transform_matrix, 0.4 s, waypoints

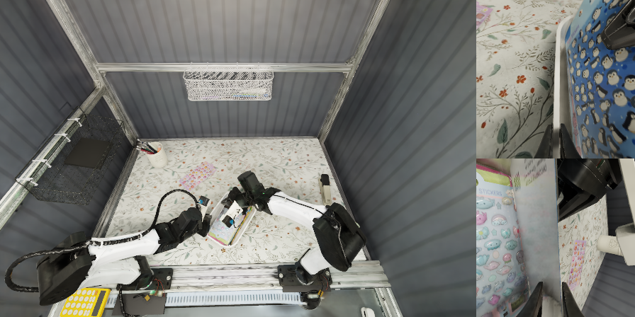R 251 0 117, 18 73 -66, 36 57 74, 20. L 217 72 64, 61 -44 -66, -51 -85 10, 6. Camera -126 -47 876, 64 -1 -77, -2 -100 0
right matrix: -0.915 0.358 0.183 0.251 0.370 0.572 0.732 0.000 0.157 0.738 -0.656 0.117; gripper: 0.020
left matrix: 0.604 -0.511 0.612 0.217 -0.273 -0.854 -0.443 0.072 0.749 0.101 -0.655 0.064; gripper: 0.006

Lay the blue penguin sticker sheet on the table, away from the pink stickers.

right matrix: -0.897 0.410 0.164 0.235 0.405 0.619 0.673 -0.033 0.175 0.670 -0.721 0.102; gripper: 0.000
left matrix: 0.595 -0.516 0.616 0.218 -0.275 -0.851 -0.448 0.071 0.755 0.097 -0.648 0.066; gripper: 0.000
